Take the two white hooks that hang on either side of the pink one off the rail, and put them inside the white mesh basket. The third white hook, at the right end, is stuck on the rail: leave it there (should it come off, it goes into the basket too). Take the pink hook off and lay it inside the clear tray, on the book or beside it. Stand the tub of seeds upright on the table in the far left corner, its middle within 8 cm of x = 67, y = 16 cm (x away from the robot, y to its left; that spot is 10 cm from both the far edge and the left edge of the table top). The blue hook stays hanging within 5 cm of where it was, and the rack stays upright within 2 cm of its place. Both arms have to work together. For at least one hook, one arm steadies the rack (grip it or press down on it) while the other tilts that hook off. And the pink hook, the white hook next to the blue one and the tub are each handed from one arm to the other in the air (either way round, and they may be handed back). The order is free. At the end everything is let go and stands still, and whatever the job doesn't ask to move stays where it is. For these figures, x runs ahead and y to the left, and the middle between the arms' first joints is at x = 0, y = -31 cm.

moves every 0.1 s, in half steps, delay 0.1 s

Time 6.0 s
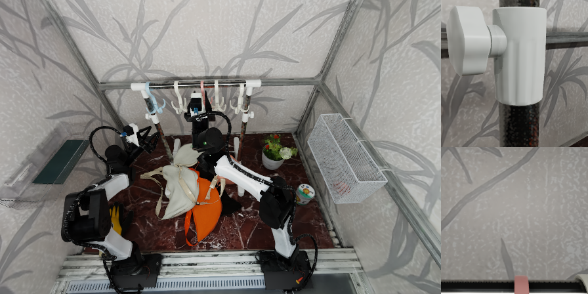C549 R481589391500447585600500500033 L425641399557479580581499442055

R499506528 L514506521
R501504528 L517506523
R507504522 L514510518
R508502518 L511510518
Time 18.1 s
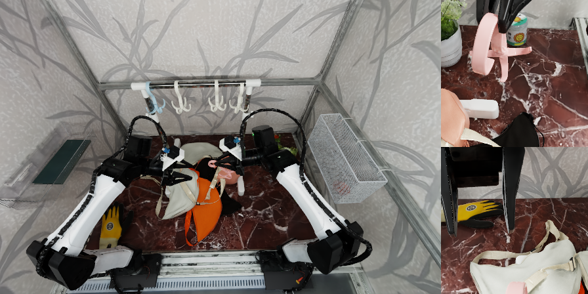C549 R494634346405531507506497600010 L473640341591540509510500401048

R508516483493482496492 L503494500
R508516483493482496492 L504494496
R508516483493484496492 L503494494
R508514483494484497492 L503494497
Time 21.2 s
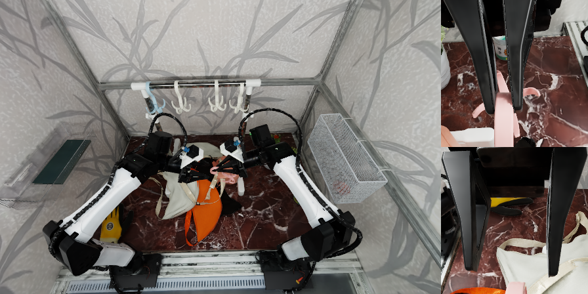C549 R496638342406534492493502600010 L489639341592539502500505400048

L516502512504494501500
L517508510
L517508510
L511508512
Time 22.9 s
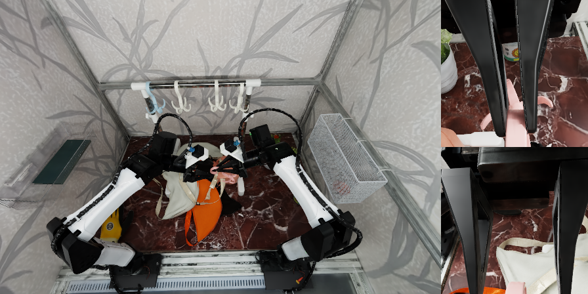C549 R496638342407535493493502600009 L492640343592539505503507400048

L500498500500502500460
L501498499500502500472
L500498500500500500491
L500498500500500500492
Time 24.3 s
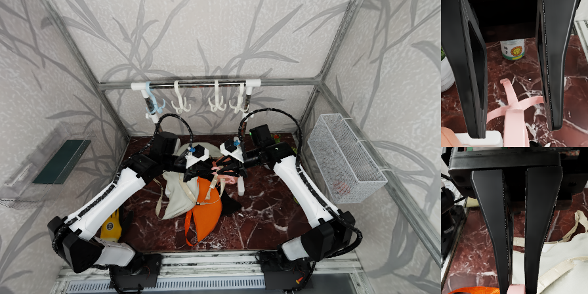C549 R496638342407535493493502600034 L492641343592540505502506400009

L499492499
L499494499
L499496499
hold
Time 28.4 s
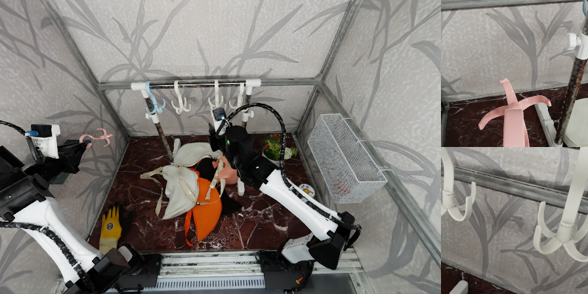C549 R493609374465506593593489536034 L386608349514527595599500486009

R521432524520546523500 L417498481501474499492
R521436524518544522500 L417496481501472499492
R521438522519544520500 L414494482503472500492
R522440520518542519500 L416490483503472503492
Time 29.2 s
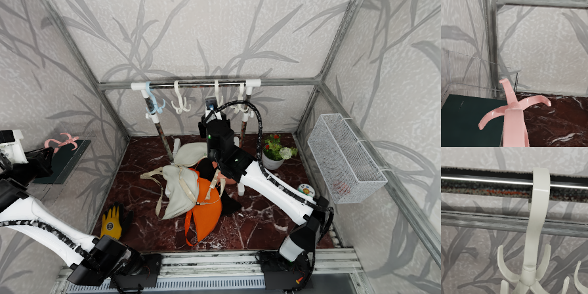C549 R492601381494495600600494505034 L363607343489526596599498512009

R513468495509510511500 L450494493501482501492
R510470495509508511500 L454494494501484501492
R507474495506506508500 L460494493500486503492
R504486498503504506500 L464494492502488504492
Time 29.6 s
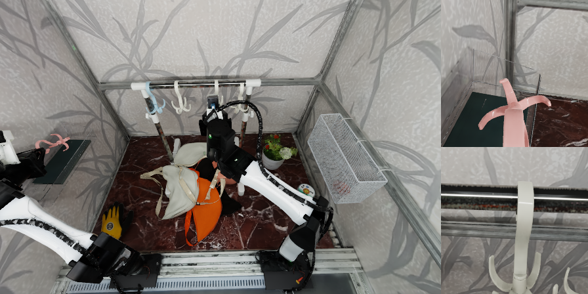C549 R494598381498492600600497502034 L358607342482526595598498519009

R500494500 L466494493502488504492
R499502501 L466496493503488503492
R496506502 L467496495501488501492
R497504500 L471498496501490501492
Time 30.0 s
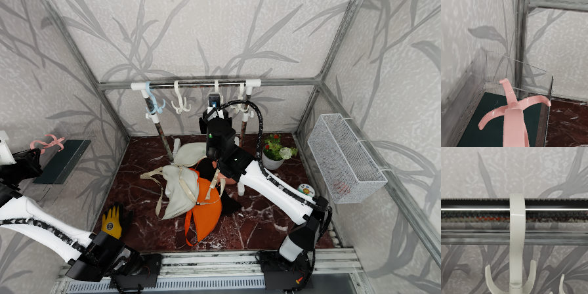C549 R495597381500491600600499500034 L355606341478526594597498523009

L477498495501492501492
L481498497500494503492
L484498497500494503492
L484498497
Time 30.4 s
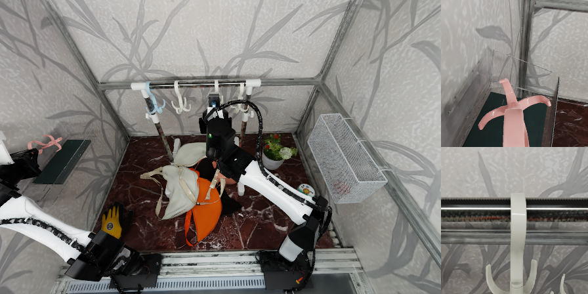C549 R494597381500491600600499500034 L354606341477526594597498525009

L486498498
L489498498
L490498499
L496498499
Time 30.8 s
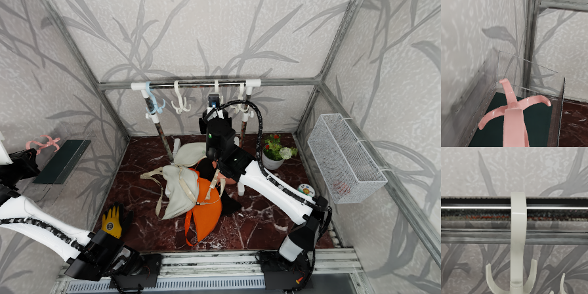C549 R494597381500491600600499500034 L352606341475526593596499526009

L497500500
hold
hold
hold
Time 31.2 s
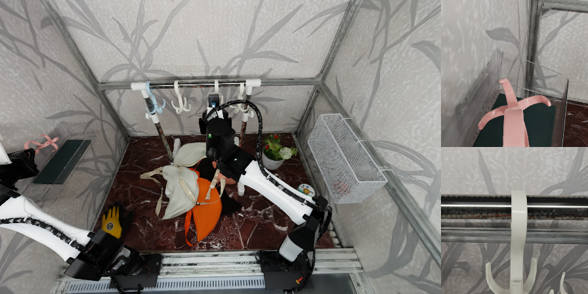C549 R494597381500492600600498500034 L352606341474526593596499527009

hold
R501484525 L498518509
R501470552 L492534517
R500472551 L494536519
R503484559499498499500 L497538521
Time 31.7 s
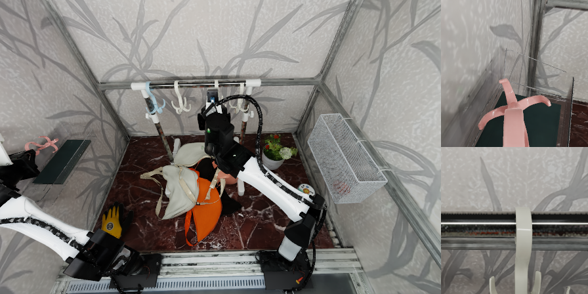C549 R494593384500490600600500500034 L350609342474526593596498528009

R500494554497496494500 L501526520
R498490550 L502524518
R499496543 L502522515
R497502536 L504520514503502506492
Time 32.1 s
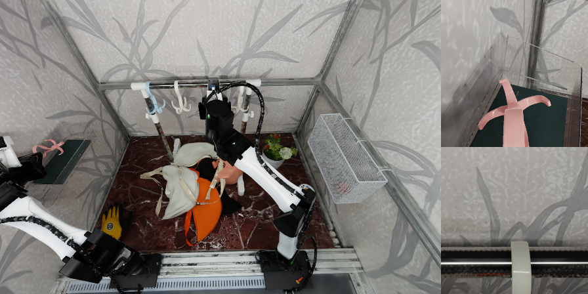C549 R494590392500490600600499500034 L348615345474527593596497528009

R497504530 L506518511
R501508528 L509516508
R503508527 L510512507
R503508527 L513512506
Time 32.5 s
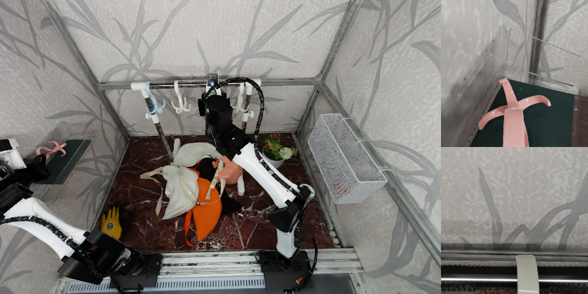C549 R493589395499491600600498501034 L347619346474527593596498528009

R504504528 L512512505
R504506528 L513514504
R504506525 L513514504
R504506520 L514508502
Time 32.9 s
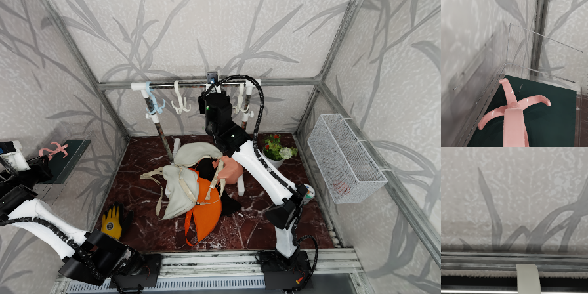C549 R493589398499491600600498501034 L347622346473526593596498528009

R504506514 L514506502
R503506511 L511506502
R506506511 L511506502
R506504511 L513506504
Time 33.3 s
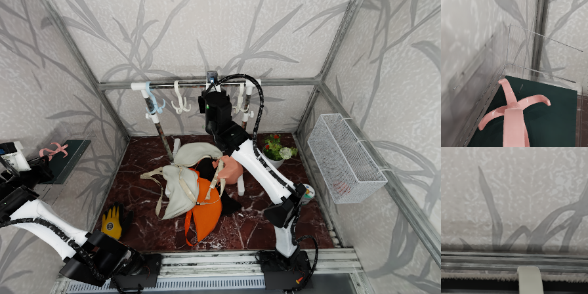C549 R493589399498491600600498502034 L347622346473525593596499528009

R505504510 L513506504
R502504507 L511504502
R499504504 L507504501
R499504504 L503504500
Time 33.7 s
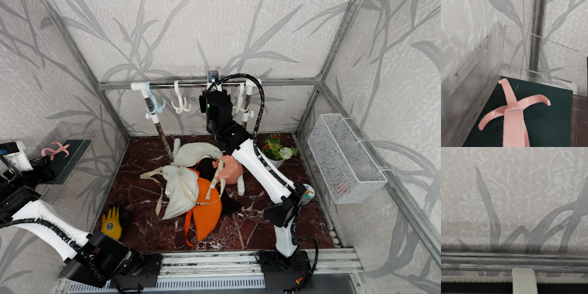C549 R494590400499491600600498501034 L348622347474525593596500527009

R499504504 L503504500
R499504504 L501504499
R499504504 L501504499
R499504504
R500504503 L501504499
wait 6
R499502501500500500466 L500504500499500499525
R500502500500500500466 L500504500499500499525
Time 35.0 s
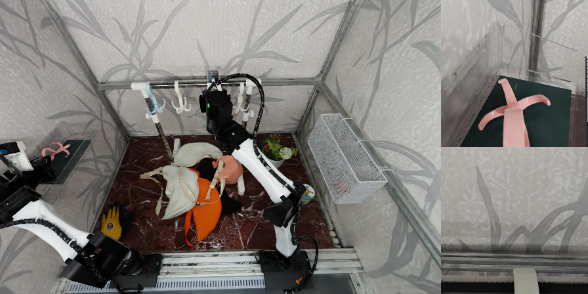C549 R494590400499491600600498501024 L349622347474525593596500527011

R497502500500500500487 L500502500500500500520
R499502499500500500489 L497494500
R499502499500500500489 L496492502
R499502499500500500489 L497488503
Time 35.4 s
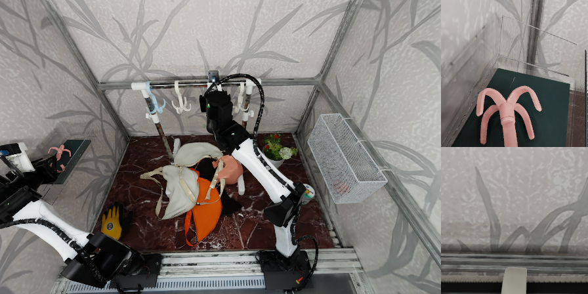C549 R494590400499491600600499501012 L349624347475527593596498527034

L497490503
L499490501
L497492500
L499494501
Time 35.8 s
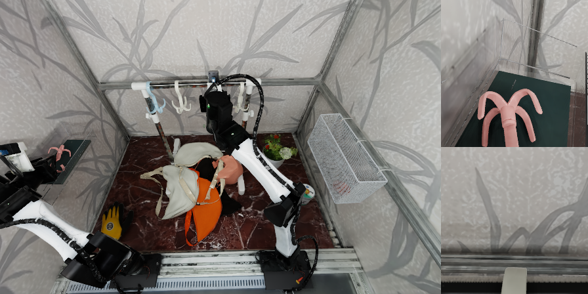C549 R494590401499490600600499501012 L349623347474526593596499527034

hold
hold
hold
hold
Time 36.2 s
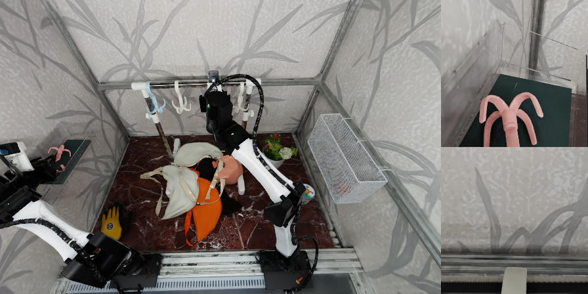C549 R494590401499490600600499501012 L349623347474525593596500527034

R500492494
R500482492501500499490
R501472490504500498490
R501462493508500500490
R502452491511500502490
R504442487513500504490
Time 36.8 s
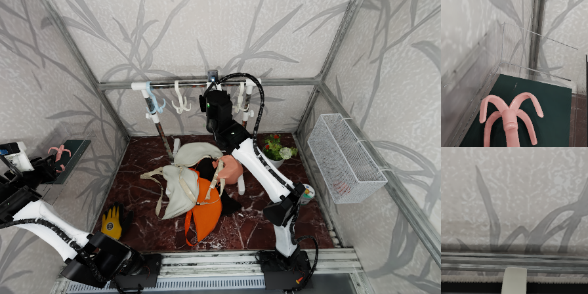C549 R494590401499492600600497501012 L348623347474525593596500527034

R505438480516500506490
R506438476516500506490
R505444467516500506490
R505442459516500506490
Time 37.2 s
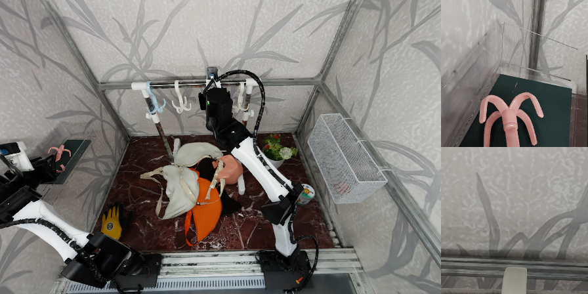C549 R493587400498490599600496501012 L349623347474525593596500527034

R507444450517500508490
R514444446516502509490
R527434443516502512490
R528430442516502512490
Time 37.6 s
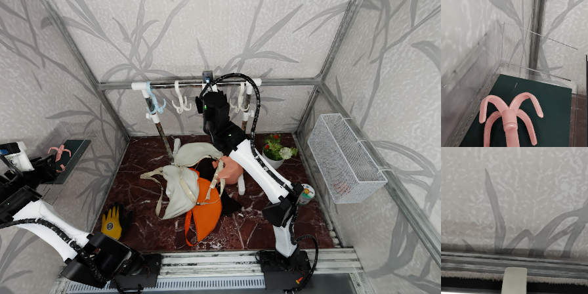C549 R491589399497490599600493502012 L349623347474525593596500527034

R525432439515502513490
R524434438515502513490
R521434438515500513490
R518436441513498512490
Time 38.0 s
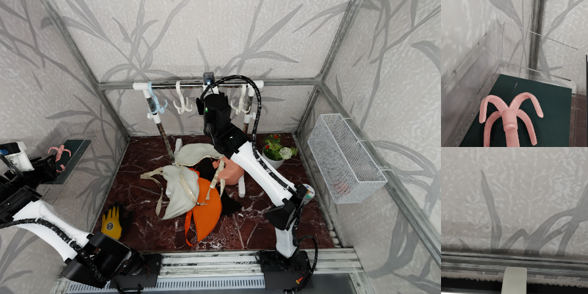C549 R492588396499489599600493500012 L349623347474525593596500527034

R516436447513498512490
R513436453513498512490
R513438455513498512490
R513438455513496512490
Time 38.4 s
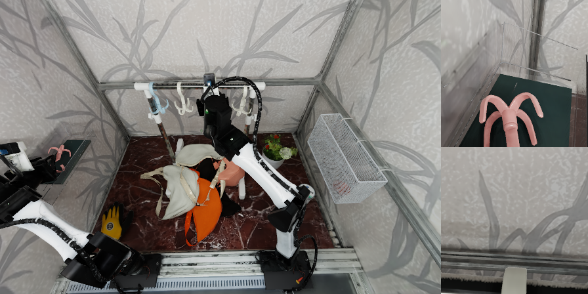C549 R493588394500489599600494500012 L349623347474525593596500527034

R513438455513496512490
R512438457513496512490
R514440461513496512490
R515446468512496511490
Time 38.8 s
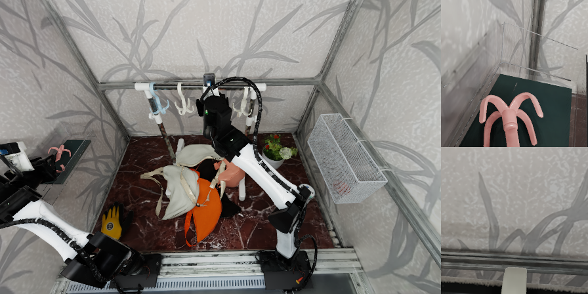C549 R492587392500488599600494499012 L349623347474525593596500527034

R515456478510498509490
R510476495506500505490
R501506517
R491530527495502493490
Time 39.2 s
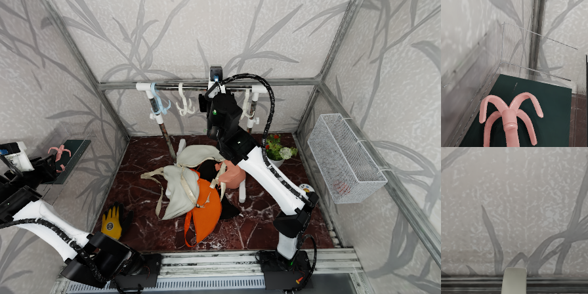C549 R495576385499480598600502502012 L349623347474525593596500527034

R486536528494502492490
R486534525494502492490
R485534522493502493490
R489526515494500495490
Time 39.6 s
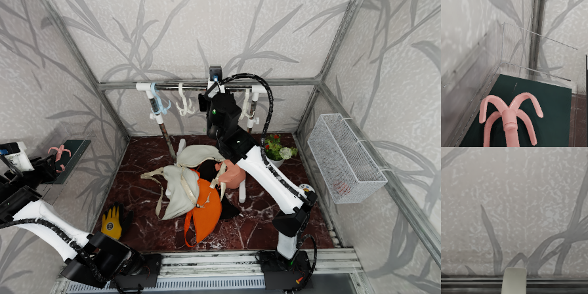C549 R495577387499481598600501501012 L349623347474525593596500527034

R496514507
R501506501
hold
hold
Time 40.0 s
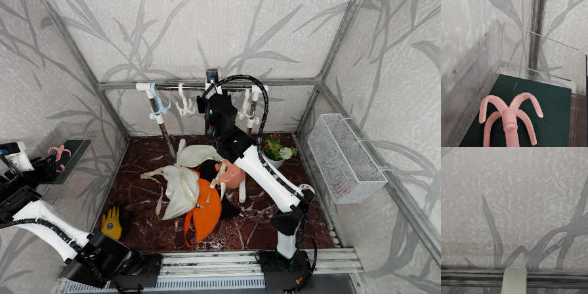C549 R493580389498483598600499501012 L349622347474525593596500527034

R503498497
R503496497
R503496497
R503494497
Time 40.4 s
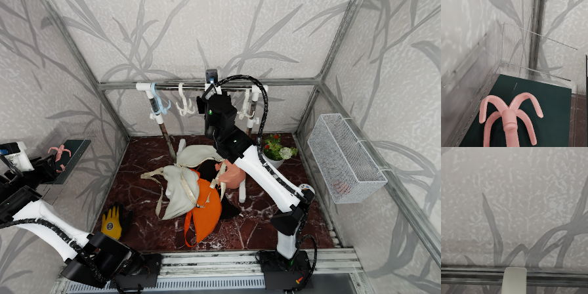C549 R493581389498483599600498501012 L349622347474525593596500527034

R503494497
R503494497
R504494496
R503494497 L508456491510506501516
R503494497 L515414484519510503516
R503494497 L542408492523520505509
